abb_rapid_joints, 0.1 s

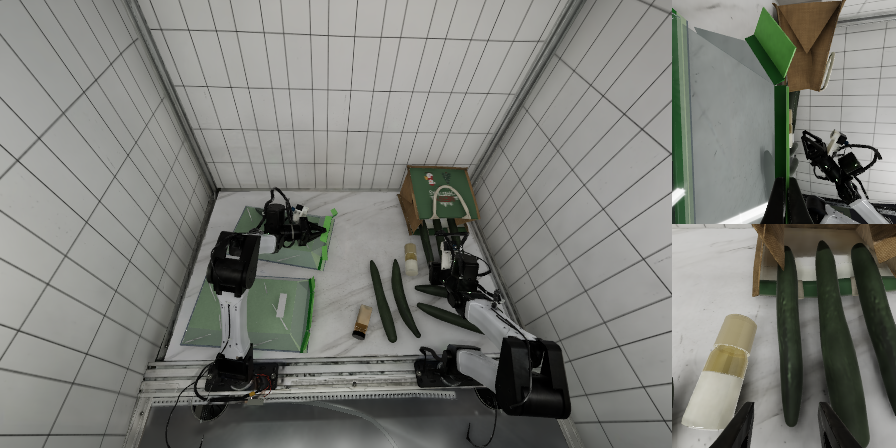R joints -5 65 22 7 -4 -2, 322 -321 80, 80 0 -59, -1 -100 0, 44. L joints -9 123 69 25 65 -58, 452 76 99, 21 -96 -20, -4 -22 98, 1. Camera -137 67 909, 61 -4 -79, -2 -100 3
T_ROB_R: MoveAbsJ [-5.1,64.9,21.5,7.4,-3.8,-2.3], vmax, fine, tool0;
T_ROB_R: g_MoveTo 44.5;
T_ROB_L: MoveAbsJ [-9.4,123.3,69.4,24.7,64.7,-58.2], vmax, fine, tool0;
T_ROB_L: g_MoveTo 1.0;

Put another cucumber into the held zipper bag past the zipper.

T_ROB_R: MoveAbsJ [-6.6,80.4,24.6,23.6,-8.6,-5.6], vmax, fine, tool0;
T_ROB_R: g_MoveTo 44.9;
T_ROB_L: MoveAbsJ [-9.4,123.3,69.4,24.7,64.7,-58.1], vmax, fine, tool0;
T_ROB_L: g_MoveTo 0.0;
